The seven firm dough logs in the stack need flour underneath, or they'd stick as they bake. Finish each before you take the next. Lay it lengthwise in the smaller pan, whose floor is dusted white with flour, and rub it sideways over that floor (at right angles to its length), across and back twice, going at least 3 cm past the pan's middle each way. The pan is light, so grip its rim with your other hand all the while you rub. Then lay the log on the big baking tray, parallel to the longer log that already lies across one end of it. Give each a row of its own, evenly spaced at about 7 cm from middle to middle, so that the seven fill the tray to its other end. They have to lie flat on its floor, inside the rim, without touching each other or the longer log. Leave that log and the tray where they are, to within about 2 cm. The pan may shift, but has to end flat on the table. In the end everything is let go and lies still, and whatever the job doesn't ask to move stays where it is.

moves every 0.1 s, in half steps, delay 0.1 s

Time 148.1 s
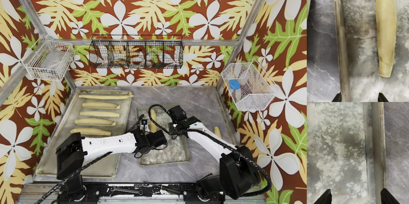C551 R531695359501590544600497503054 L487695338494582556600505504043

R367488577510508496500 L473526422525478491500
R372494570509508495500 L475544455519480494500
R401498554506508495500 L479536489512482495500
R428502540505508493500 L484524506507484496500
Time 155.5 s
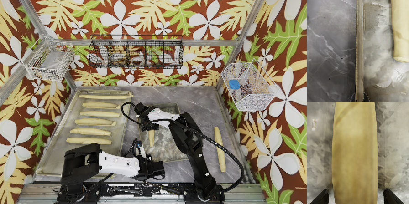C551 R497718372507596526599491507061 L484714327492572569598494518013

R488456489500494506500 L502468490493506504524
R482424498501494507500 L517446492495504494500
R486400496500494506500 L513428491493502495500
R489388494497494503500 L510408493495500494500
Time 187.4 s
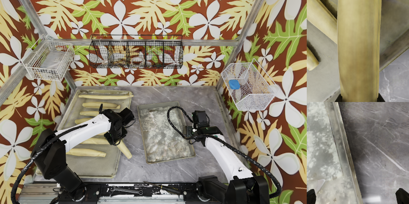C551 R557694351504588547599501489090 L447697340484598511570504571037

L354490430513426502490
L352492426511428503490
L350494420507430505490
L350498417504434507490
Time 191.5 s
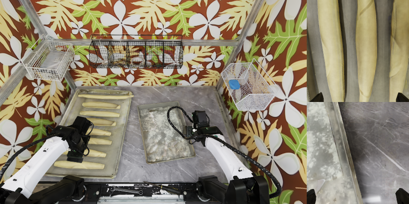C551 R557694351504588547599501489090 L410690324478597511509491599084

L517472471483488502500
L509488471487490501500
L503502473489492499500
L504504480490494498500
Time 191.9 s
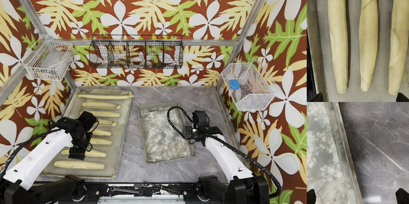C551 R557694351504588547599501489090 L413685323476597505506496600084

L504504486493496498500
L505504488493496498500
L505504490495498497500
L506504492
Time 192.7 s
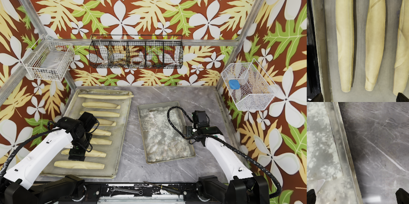C551 R557694351504588547599501489090 L413685321477597501503499600084

hold
hold
hold
hold
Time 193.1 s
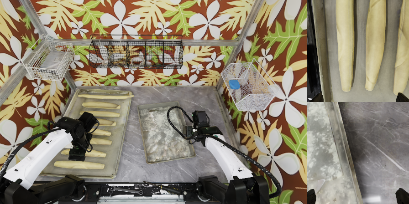C551 R557694351504588547599501489090 L413685321477597501503499600084

hold
hold
hold
hold
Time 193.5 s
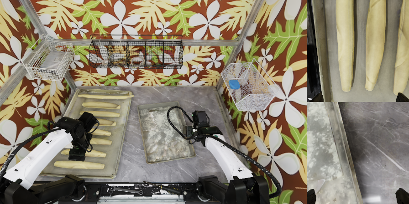C551 R557694351504588547599501489090 L413685321477597501503499600084

hold
hold
hold
hold
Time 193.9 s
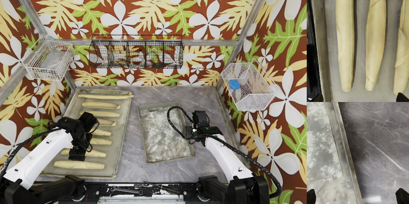C551 R557694351504588547599501489090 L413685321477597501504499600084

done
